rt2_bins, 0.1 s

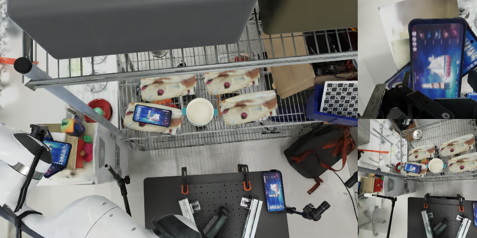R 424 618 352, 2 7 -100, 98 -20 0, 88. Camera 339 165 1311, 19 0 -98, -1 -100 0

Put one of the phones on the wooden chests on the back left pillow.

0 128 128 127 128 128 128 0
